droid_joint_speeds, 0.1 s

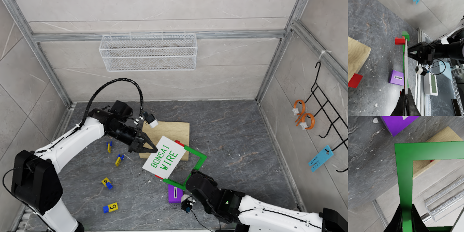R joints 59 52 22 -13 37 -111, 217 -139 132, 82 19 -54, 16 83 54, 15. L joints -25 99 84 -59 58 30, 268 18 234, -22 -83 -51, -81 -13 57, 3. Camera -129 -58 885, 65 0 -76, -1 -100 -1

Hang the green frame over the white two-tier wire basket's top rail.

[0.03, 0.01, 0.01, 0.00, 0.02, 0.02, 1.00, -0.14, -0.07, -0.13, 0.29, -0.15, -0.26, 1.00]
